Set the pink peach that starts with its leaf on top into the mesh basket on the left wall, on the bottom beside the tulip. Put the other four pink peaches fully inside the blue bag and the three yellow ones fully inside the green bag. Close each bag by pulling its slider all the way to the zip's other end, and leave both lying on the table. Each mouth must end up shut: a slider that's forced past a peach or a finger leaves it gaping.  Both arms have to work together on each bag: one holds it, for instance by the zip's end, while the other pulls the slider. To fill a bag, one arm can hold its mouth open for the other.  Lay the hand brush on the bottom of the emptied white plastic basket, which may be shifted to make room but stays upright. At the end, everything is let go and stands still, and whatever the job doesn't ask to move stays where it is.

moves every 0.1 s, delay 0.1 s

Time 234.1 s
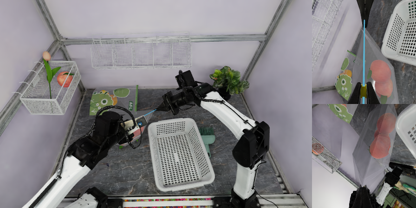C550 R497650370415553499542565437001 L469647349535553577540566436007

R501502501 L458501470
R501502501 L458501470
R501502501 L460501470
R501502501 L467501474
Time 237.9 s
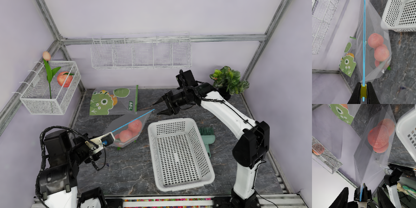C550 R497650371415553500542566438045 L445647333532554578541567437007

R539482499
R554474499
R566485497510499493500 L501500501502497501494
R570499491518496486500 L500499501503494503494
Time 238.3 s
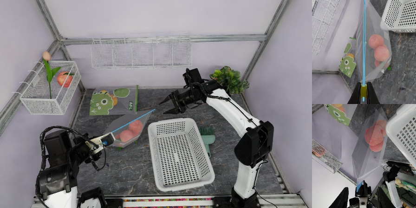C550 R507649372416554499541563434045 L445647333533553578541566437007

R569520485521492480500 L499498502506487507494
R570540484521491475500 L492499504507479509494
R572551485520490472500 L486499508509472511494
R573553486519488471500 L475497512512463512494
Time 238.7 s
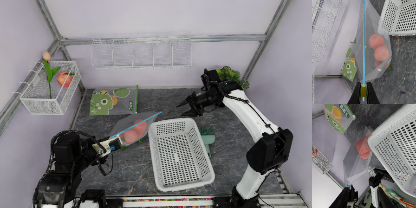C550 R530656368427568507556565449045 L453646330532551580534573440007

R573548485518484471500 L468499514515457512494
R573544483516481471500 L464500514518453513494
R573544479513478471500 L465517511518452514494
R573545475510476472500 L469532507518453516494
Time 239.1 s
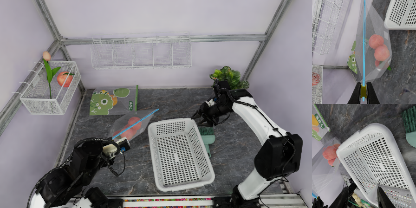C550 R548669365442581509574557464045 L454648331514548587538578451007

R569542472506475474500 L469548501517456517494
R565538471504474476500 L466556496516461518494
R552528475502477480500 L465558492514469518494
R542521478501480483500 L468555489512476518494
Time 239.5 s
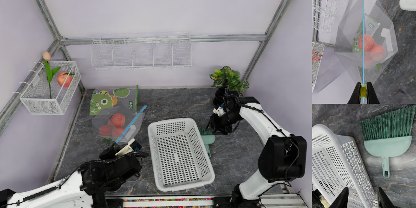C550 R569685358461592503591539485045 L452670332473541587541587472007

R527510484501486488500 L477539489513484510494
R518503488500491492500 L484529491514491503494
R512499491500495495500 L488525491513495500494
R510498492499497496500 L491525491511497501494
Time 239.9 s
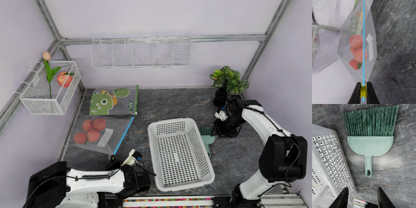C550 R573688356468595501595532495045 L448685328457535584537591481007

R509497492499498496500 L493530491508498502494
R508497492499499497500 L493532490506498501494
R506497492499499497500 L493529491505499501494
R504499493 L493526492504499502494
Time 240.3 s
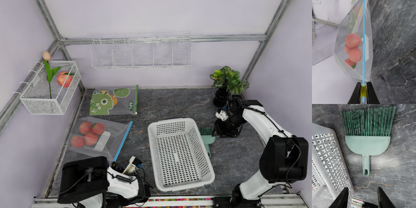C550 R575687355470595502595530497045 L448699324455531584538592487007

R502501495 L492514495503500503494
R501502497 L491503497502500504494
L490496499501500505494
L490495499501501507494
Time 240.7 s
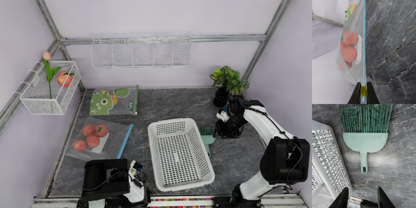C550 R575687354471596500596529498045 L448703323455530584542590490007

L490494499500501508494
L489494499500501508494
L490494500500501508494
L493494500500501508494
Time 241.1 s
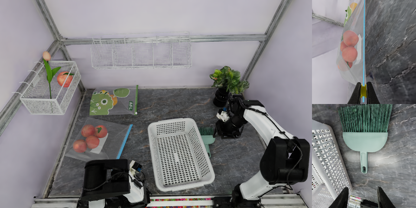C550 R576687354471596500596529498045 L447704323455530584541591490007

L496494500500501507494
L498495501500501505494
L500496501
L501497501
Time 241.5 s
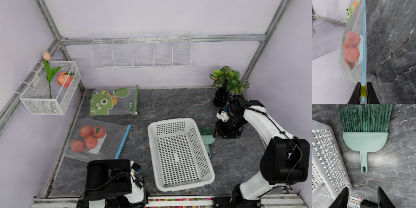C550 R576687354471596500596529498045 L445703322453528584536593490007

L502498501
L502498501
L502499501
L502499501
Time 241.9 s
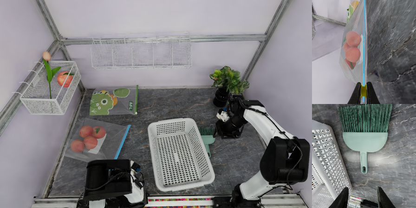C550 R576687354471596500596529498045 L445702322453527584535593490007

L502499501
L502499501
L502499501
L502499501
L502499501
L502499501
L502500501
hold
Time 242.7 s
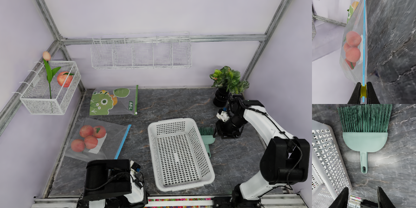C550 R576687354471596500596529498045 L445702323453527584536593490007

hold
hold
hold
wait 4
R495510499499500501492 L500500500500500499524
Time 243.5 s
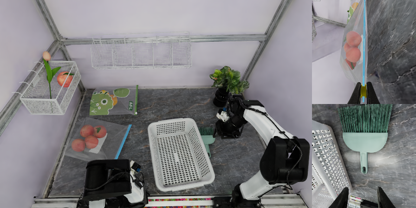C550 R575687354471596500596529498045 L446702323454527584535593490007

R492520499499499500492 L500500500500500499524
R486535499499498500495 L505495491500500499517
R482543501 L509490481
R481542504503497500500 L511480477498497497500
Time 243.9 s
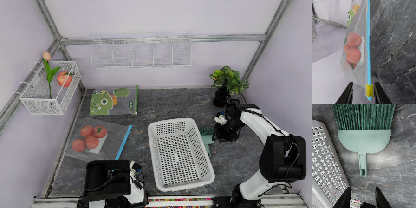C550 R573697351471596496596529497038 L450701321458527587538592489029

R484537508505498500500 L503473476497492497500
R489529512506499500500 L491460494492485489500
R492526512506500500500 L484451510488481482500
R493523511505500501500 L480447521485480478500
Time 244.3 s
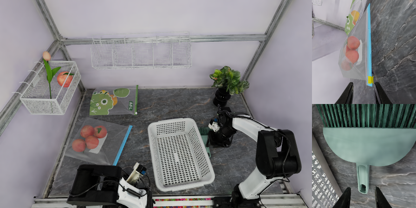C550 R570708351471596496596529499038 L453691319458540581556582489029

R493523508504500501500 L482449524483485482500
R494514507503499500500 L488464519483494491500
R495506506 L494478513483499495500
R495502505 L501494505486503499500
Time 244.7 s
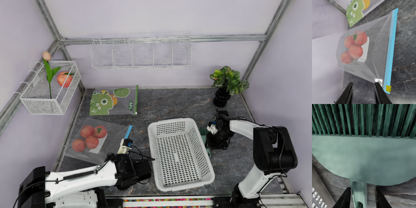C550 R569714352471596497596529498038 L448676327455556570575566495029

R495502505 L507502501490504499500
R496502505 L508505499494504498500
R495502505 L508505500496502497500
R495502505 L507504500497501496500
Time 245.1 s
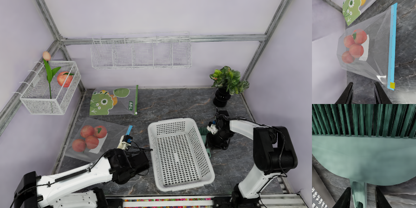C550 R569714352471596497596529498038 L448675328456561566573567487029

R495502505 L507504500498500496500
R496502505 L506502500499499496500
R495502504 L504501501500499497500
R495502504 L503500501
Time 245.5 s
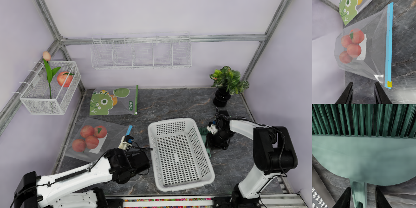C550 R569714352471596497596529498038 L449675327458563565574565485029

R495502504
R496502505
R496502505
R495502505
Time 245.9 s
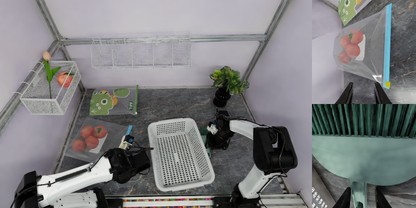C550 R569714352471596497596529498038 L450676328458564565575564485029

R495502505
R495502505502498500471
R495502505502498500471
R497501503502499500484
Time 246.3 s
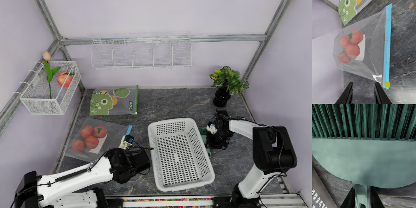C550 R568714353471596498596529499022 L450676328458564565575564486029

R499500501501500500487
R500500501501500500488
R500500501501500500488
hold
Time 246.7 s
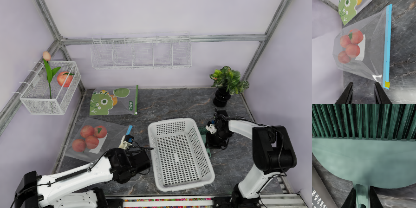C550 R568714353471596498596529499022 L450676328458564565576564486029

hold
R504488501
R507476501
R509455501
R509435502
R510418500
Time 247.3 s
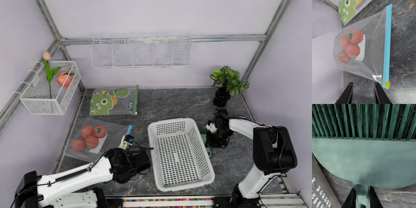C550 R568707355470596499596530500022 L450676328458564565576564486029

R510412493
R492423476496497497490
R473435462494496495490
R451456450493494493490
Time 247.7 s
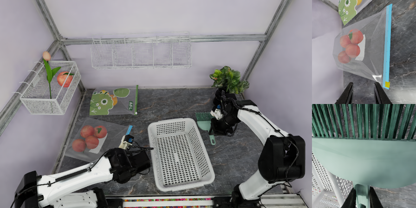C550 R565683357471596504596529504022 L450676328458564565576564486029

R440469447493495492490
R440480451496498491490
R441485457498501490490
R446497465501503490490
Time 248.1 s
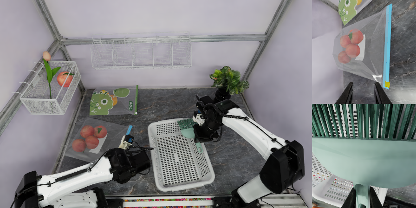C550 R541679340478597495596522518022 L450676328458564565576564486029

R449509473502504491490
R467534486501506492490
R480549498502508495490
R493554505502508497490
